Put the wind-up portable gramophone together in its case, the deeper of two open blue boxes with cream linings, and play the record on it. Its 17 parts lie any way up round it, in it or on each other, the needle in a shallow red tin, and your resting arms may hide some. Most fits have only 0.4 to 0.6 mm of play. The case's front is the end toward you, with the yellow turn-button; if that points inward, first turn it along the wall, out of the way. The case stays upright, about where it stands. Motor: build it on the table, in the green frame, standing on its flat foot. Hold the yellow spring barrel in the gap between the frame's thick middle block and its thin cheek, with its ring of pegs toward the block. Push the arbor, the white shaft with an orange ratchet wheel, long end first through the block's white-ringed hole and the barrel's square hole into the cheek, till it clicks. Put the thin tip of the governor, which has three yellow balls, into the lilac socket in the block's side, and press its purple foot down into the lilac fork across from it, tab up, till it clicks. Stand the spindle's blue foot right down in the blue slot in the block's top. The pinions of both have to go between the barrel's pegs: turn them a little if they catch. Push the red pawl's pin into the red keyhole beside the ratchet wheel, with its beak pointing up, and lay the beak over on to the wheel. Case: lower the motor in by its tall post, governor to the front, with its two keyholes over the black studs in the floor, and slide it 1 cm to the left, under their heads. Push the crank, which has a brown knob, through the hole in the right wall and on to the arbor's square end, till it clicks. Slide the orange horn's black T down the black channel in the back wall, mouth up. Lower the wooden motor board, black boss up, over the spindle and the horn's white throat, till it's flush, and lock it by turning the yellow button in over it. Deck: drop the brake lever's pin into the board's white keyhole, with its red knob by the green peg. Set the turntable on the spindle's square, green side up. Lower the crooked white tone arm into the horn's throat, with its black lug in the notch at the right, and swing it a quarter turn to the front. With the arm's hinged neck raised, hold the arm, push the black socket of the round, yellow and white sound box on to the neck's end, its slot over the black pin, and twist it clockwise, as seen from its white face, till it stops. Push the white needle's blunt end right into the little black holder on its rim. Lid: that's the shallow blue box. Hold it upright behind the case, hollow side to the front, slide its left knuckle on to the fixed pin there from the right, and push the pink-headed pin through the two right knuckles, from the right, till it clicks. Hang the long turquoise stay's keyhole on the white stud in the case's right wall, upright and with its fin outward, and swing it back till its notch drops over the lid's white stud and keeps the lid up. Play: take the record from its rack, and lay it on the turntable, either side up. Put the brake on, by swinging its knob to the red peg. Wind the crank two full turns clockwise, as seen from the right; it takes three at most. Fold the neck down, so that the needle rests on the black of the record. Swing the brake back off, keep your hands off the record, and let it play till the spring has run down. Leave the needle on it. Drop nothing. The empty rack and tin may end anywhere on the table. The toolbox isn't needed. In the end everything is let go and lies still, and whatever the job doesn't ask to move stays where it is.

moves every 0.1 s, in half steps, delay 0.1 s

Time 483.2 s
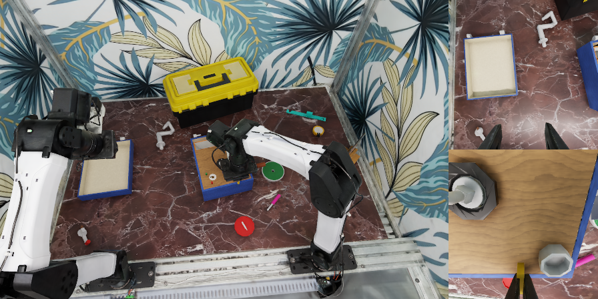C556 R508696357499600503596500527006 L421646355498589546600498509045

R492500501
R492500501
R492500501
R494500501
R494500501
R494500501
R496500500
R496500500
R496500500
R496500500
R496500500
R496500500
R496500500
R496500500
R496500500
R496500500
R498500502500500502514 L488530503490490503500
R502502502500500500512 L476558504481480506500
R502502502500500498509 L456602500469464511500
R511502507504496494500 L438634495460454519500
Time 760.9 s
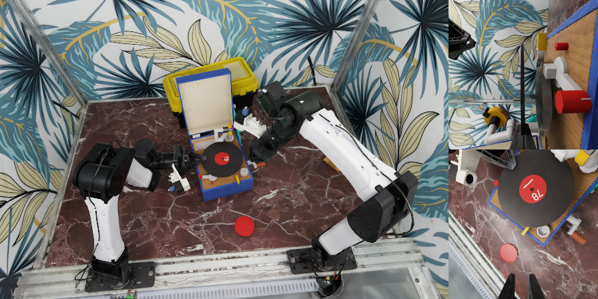C556 R516662357457590503560526576016 L482690369600501507499600498003

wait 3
L498500500
L498502502
L496504502
L496504502
L496504502
L498504502
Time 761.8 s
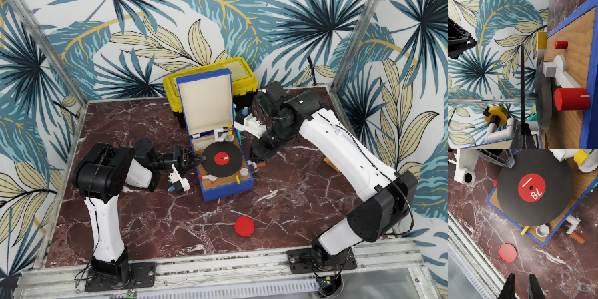C556 R517662357458591503560526576016 L481690370600501507499600498003

L498504500
L498504500
L498504500
L500504500
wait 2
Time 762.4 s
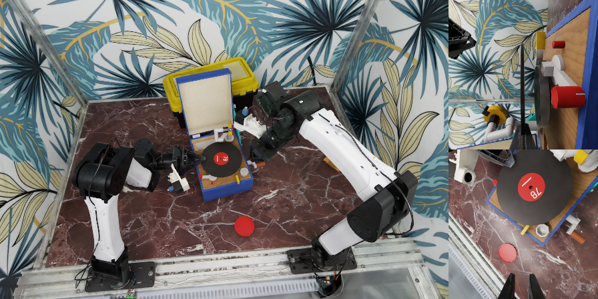C556 R517662357458591503560526576016 L481690370600501507499600498003

hold
hold
L500502502
L500506502
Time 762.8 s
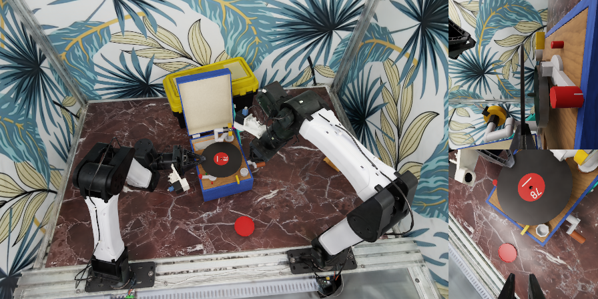C556 R517662357458591503560526576016 L481690370600501507499600498003

L500510502
L500512502
L500512502
L500510504
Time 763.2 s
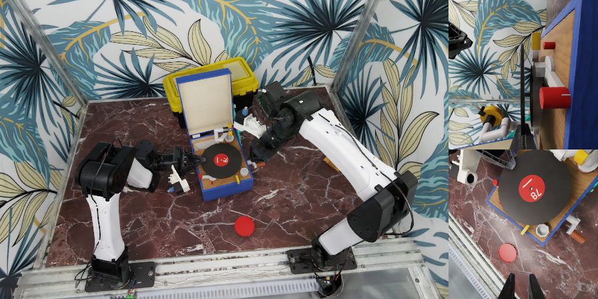C556 R517662357458591503560526576016 L481692370600501507499600498003

L500512502
L502512502
L502506502
hold
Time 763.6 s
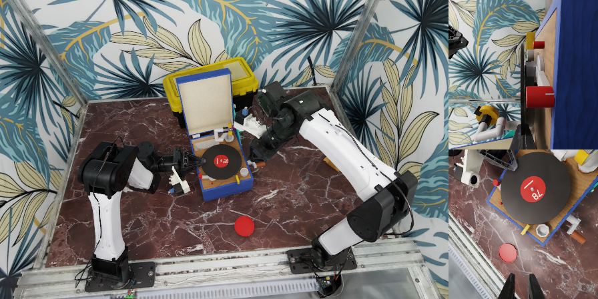C556 R516662357458591503560526576016 L481694370600501507499600498003

hold
hold
R505518512500486502500 L500502502500500500514
R508534525500472502500 L500502502498500500508
R516562544501450506500 L500502502498500500505
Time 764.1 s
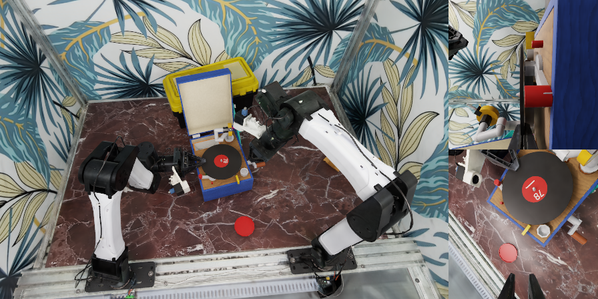C556 R516663357457590501558527577016 L481694370600500507500600501009

R527578558503434510500 L502508500492500501500
R535584563508422521521 L484506499494500501500
R535580561515416531521 L468506497494500501500
R540574553522416544510 L452478500494500501500
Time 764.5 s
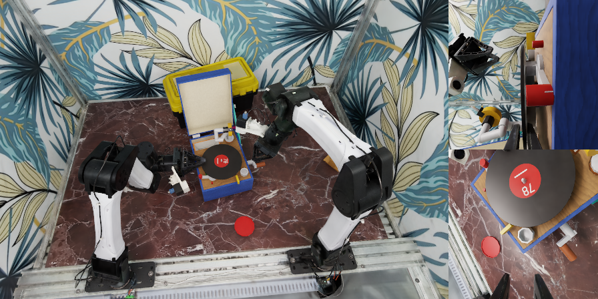C556 R521677366456589486535532588031 L480694370600500506500600501010

R542572550526418550500 L442446499
R548572546531424557500 L470396500482496500500
R550572544537428561500 L500354502472492500500
R542552532538442555500 L527374508448486500500
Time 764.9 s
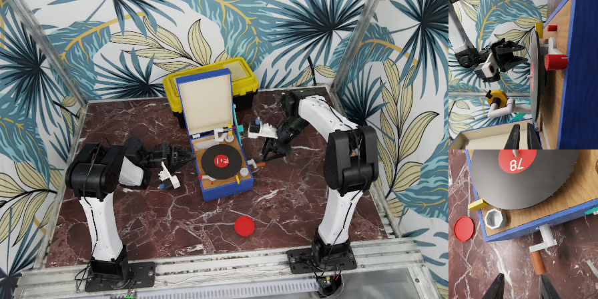C556 R530691374444579475497529596036 L473686372600501510499600495010

R528534520534456547500 L543420518426478500500
R511510509525470532500 L548474530408470500522
R500498502516482521500 L545498534402466502522
R498496498507490513500 L538498531405462504512
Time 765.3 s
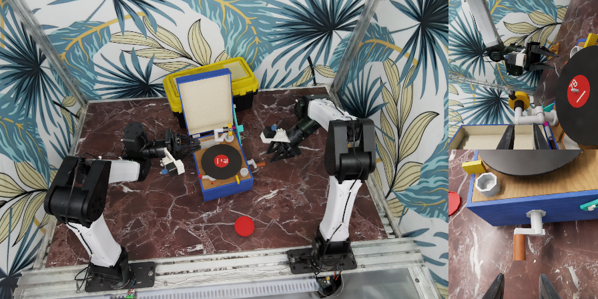C556 R536697378435571473474513596036 L479674373599506516500593464026

R498496496503494508500 L534490527413460505500
R500498496500496506500 L529490516417458507500
R502498496 L525494508419456509500
R502498494 L518502500419452511500
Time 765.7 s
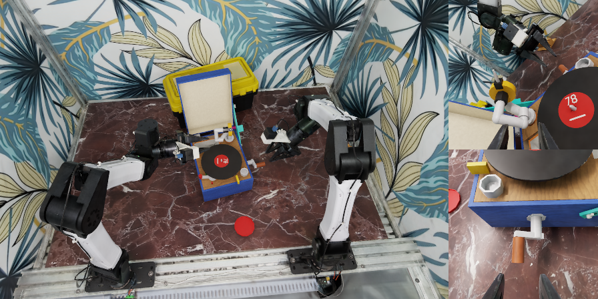C556 R535697378433569473470508595036 L486675376594521527506568427032

R502498494 L513504493421450513500
R502496494 L503506484424448516500
R502496496 L496506478426446518500
L483508464430442522500
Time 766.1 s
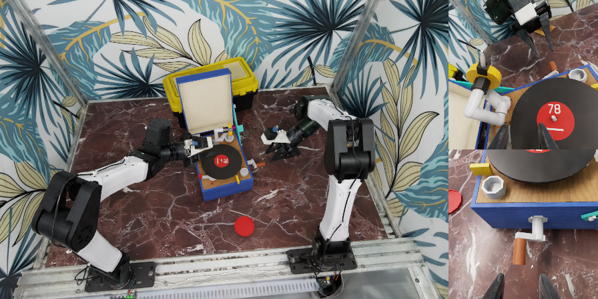C556 R535697377432568472469508595036 L489679374584543533520534408032

L476506456434440525500
L460504445439436529500
L451502438443434531500
L432498428449430536500
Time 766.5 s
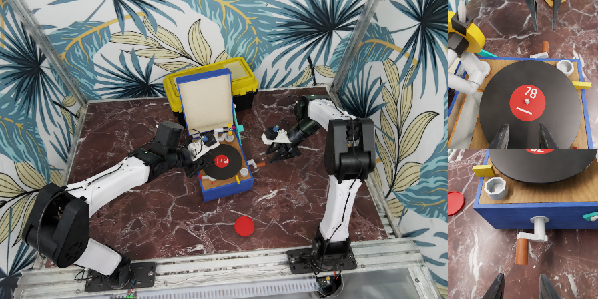C556 R535697377432568472470509595036 L488683367566567534542505409032

L420494423455428538500
L421488433469438536500
L428482448480448528500
L450480472493464517500
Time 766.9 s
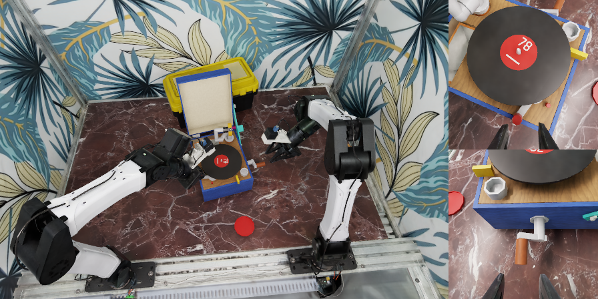C556 R535697377432568472470509595036 L479685355541586531566496425032

L471478490499478508500
L488472501506488502500
L498468506510494497500
L503466508512498495500
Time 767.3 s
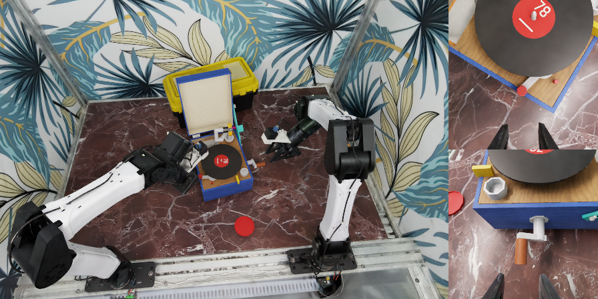C556 R535696377432568472470509595036 L474686352530591529575497434032

L507466509512500495500
L507470507510500495500
L505478506508500495500
L504490504
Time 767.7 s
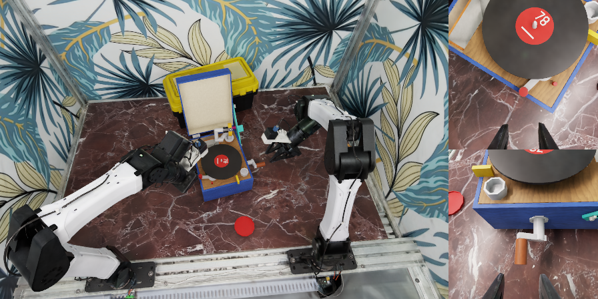C556 R535696377432568472470509595036 L474683352531589533575498434032

L502496504
L502500504
hold
hold
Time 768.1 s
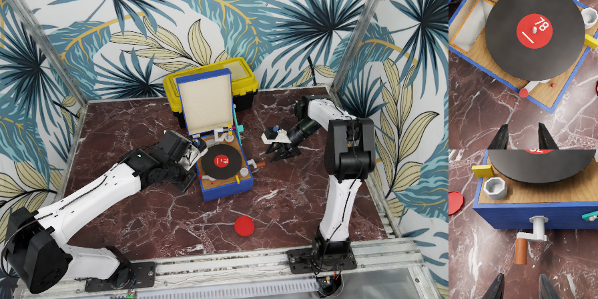C556 R535696377432568472470509595036 L474682353532588534575498434032

hold
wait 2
L500504498
R490514495500502500500 L506520504
R479526490498504498500 L511536513
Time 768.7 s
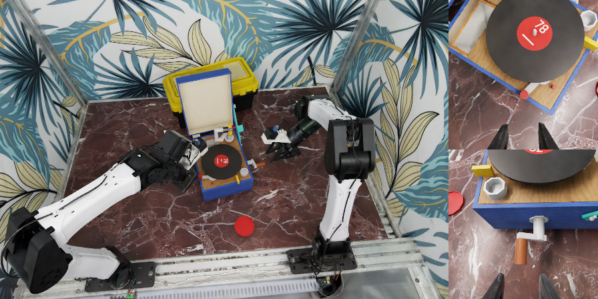C556 R535697377432568472470509595036 L475681353533588535575498434032

R479526488 L509536511498502500500
R475524488 L509548511
R471520492502500500500 L509546511
R471520490 L511546511
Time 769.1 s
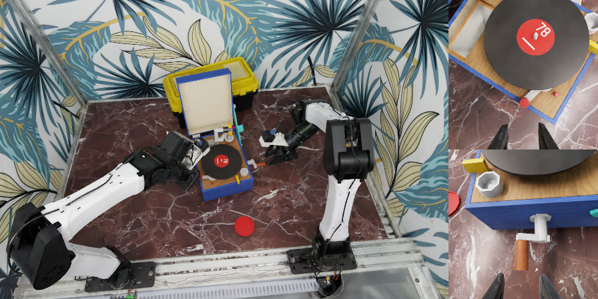C556 R534701376433568472473512595036 L476685355533587536575498434032

R473516490502500500500 L509544509496504502500
R479510492 L507536507
R480508494 L506532504
R481508492 L504532502
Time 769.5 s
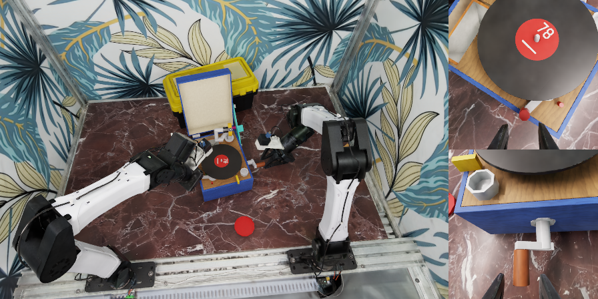C556 R531704375433569472473513595036 L478688357534587536575498434032

R479510490 L504536502496504504500
R479506490 L502534500496502504500
R481504492 L502534500496502504500
R481504492 L502532498496502504500
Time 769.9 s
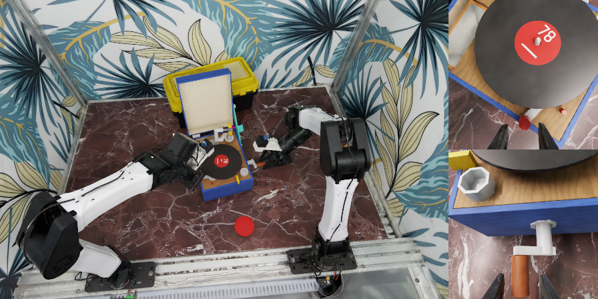C556 R530705375434569472474514595036 L479690358534587536574499433032

R485502493 L500528498496502504500
R485498493 L498526496494502503500
R487496493 L496524496494502503500
R489496493 L497524494494502503500
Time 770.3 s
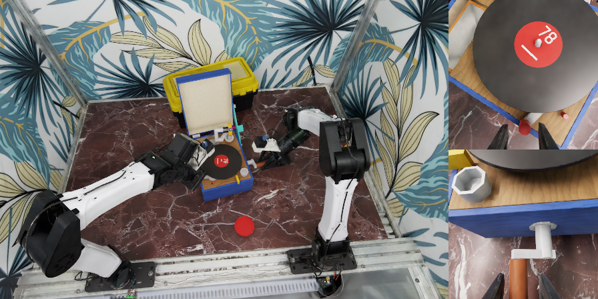C556 R529706375434569472474513596036 L479691359534587536574499433032

R489496493 L497524494494502503500
R489496491 L497520494496502504500
R491494493 L498512496
R494492498 L498504498
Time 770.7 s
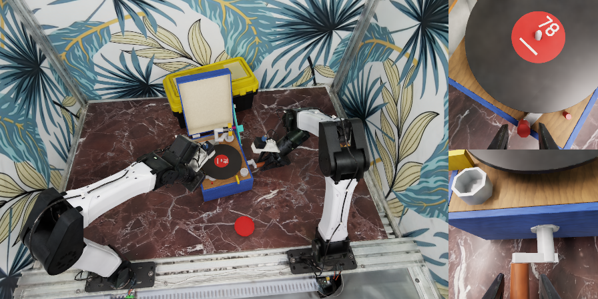C556 R528707374433569471473514595036 L479694358533588534574498433032

R498490502
R500490502
R500492502
hold
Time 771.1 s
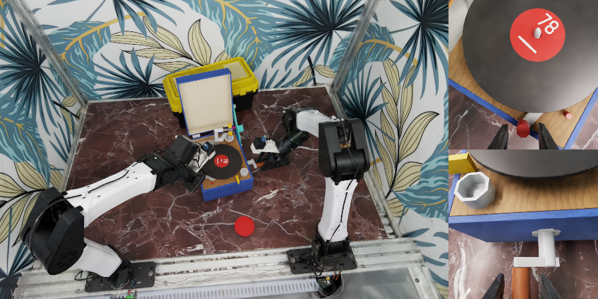C556 R528706374433569472473512595036 L479694358533588534574498432032

hold
L500500500500500500480
L500500500500500500480
L500500500500500500489
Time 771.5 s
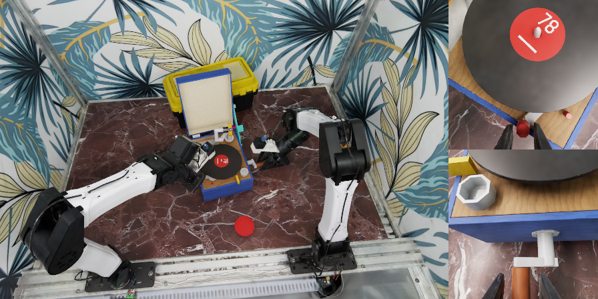C556 R527706374433569472473512596036 L479694358533588534574498432018

hold
hold
hold
L500500500500500500488
L500500500500500500488
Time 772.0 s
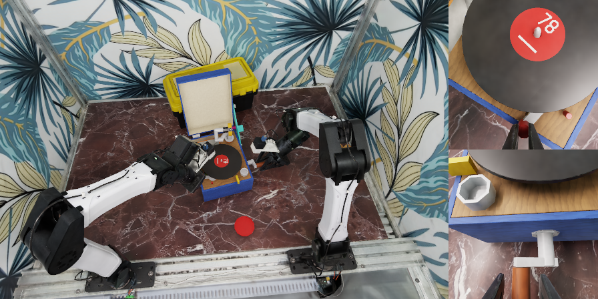C556 R527706374433569472473512596036 L479694358533588534574498432012

L500500500500500500490
L500500500500500500490
L500500500500500500490
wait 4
L500500494500480500490
L501500488500460498490
L501500482500444498490
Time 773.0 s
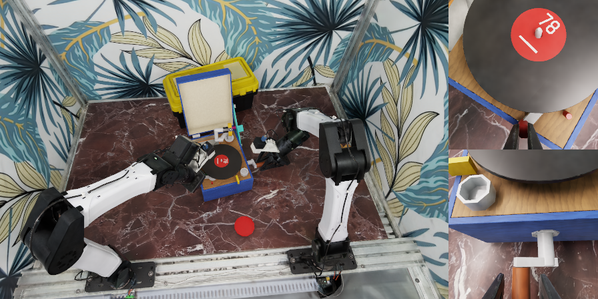C556 R527706374433569472473512596036 L479694358532588535576498435011

L502500480500434498490
L502500480498428498490
L504500480498426498490
L506500480498424498490
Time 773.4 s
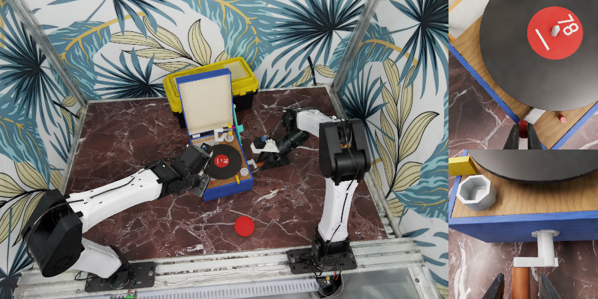C556 R527706374433569472473512596036 L480694355521588543591499459011

L506500480498424498490
L507500483498424498490
L507500483500424498490
L511500483500426498490
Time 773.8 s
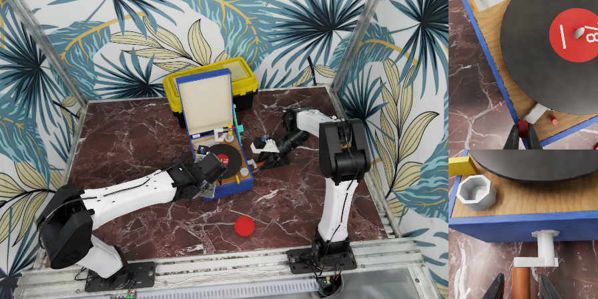C556 R527706374433569472473512596036 L482694352505588547600499491011

L511500485500426496490
L513500487500426496490
L513502487502424496490
L507500491504444498490
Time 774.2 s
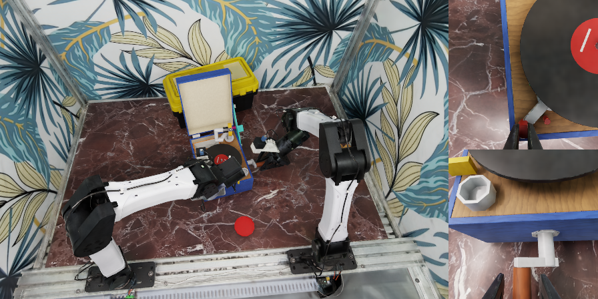C556 R527706374433569472473512596036 L484694351489589545597499525011

L500502494504464500490
L496502496504482500490
L496500498504490502490
L498500500504492502490
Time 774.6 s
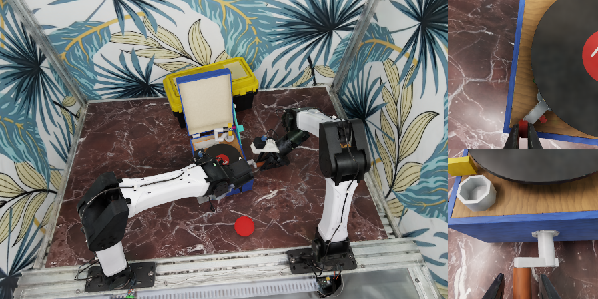C556 R527706374433569472473512596036 L485694350483589543591497541011

L498500500502492504491
L496500500502494504491
L496500500502496502491
hold
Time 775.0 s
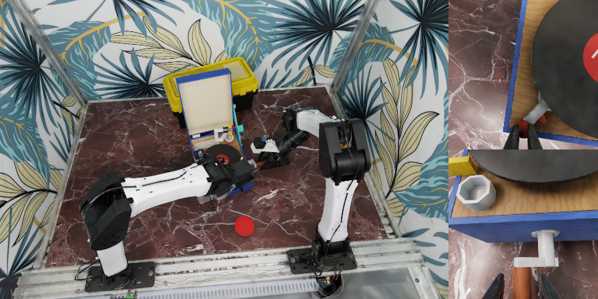C556 R527706374433569472473512596036 L485694350482588543591498542011

hold
R500502500500500500480
R500502500500500500480
R500502500500500500489
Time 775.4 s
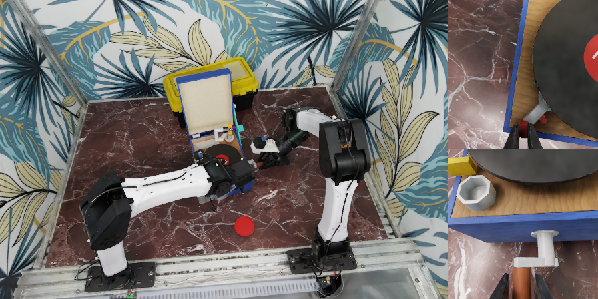C556 R527706374433569473473512596022 L485694350482588543590498543011

hold
hold
hold
R500502500500500500484
R500500500500500500484
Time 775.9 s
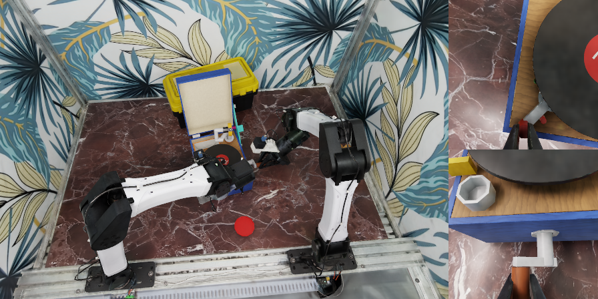C556 R527706374433569473473512596015 L485694350482588543590498543011

R500500500500500500486
R500500500500500500486
R500502500500500500486
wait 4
L498504498
L498506496498500502491
L499512494496500504491
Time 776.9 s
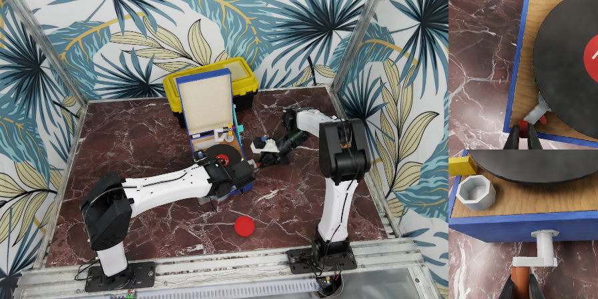C556 R527706374433569473473512596015 L485694350481588544590497543011

L497518490492500503491
L495522488490500505491
L495528486488500505491
L496532482485500507491
L496534482485502507491
L496534482485502507490
L494534481485500507491
L496534482485502507491
L496534482485502507491
L496534482485502507490
L496534482485502507491
L496534482485502507490
L496534482485502507491
R496484496496502504490 L496534482485502507490
R490468495492502505490 L496534482483502507490
R490462503494502505490 L496534482483502507490
R489460513496502506490 L496534482483502507490
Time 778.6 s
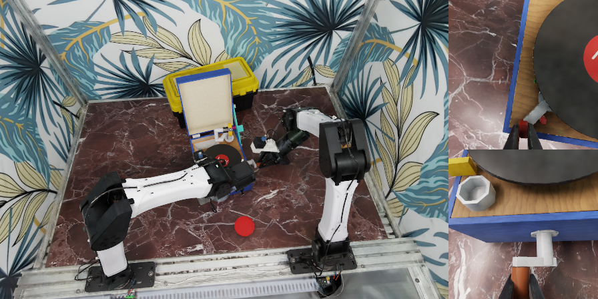C556 R527705374433569473473511596015 L485694350481587545590497544011

R488466521496502504490 L496534482483502507490
R486472525 L496534482483502507490
R484482545504502504490 L496534482483502507491
R481490563512502505490 L496534482483502507490
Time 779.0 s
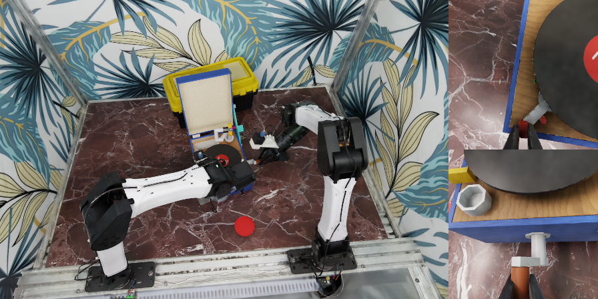C556 R527703376434569470472515595015 L485694350481587545590497544011

R479506581522502506490 L496534482483502507490
R478520595530504506490 L496534482483502507491
R481540587530504504490 L496534482483502507490
R486560573524502502490 L496534482483502507491
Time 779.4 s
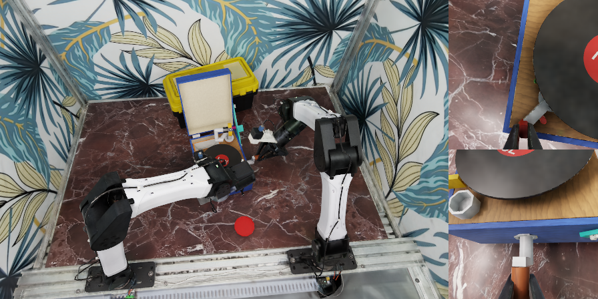C556 R526702381434568469472515595015 L485694350481587545590497544011

R494574548514502497490 L496534482483502507491
R504578524503502492490 L496534482483502507490
R509562507501502490490 L496534482483502507490
R512550497501500490490 L496534482483502507490
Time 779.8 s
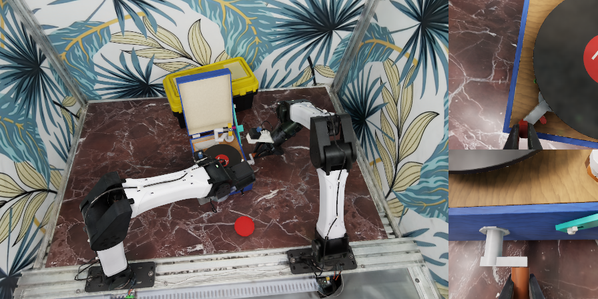C556 R524710386432568473472509595015 L485694350481587545590497544011

R513544489501500490490 L496534482483502507490
R514542481499500490490 L496534482483502507490
R517536467497500492490 L496534482483502507490
R515526459497500494490 L496534482483502507490
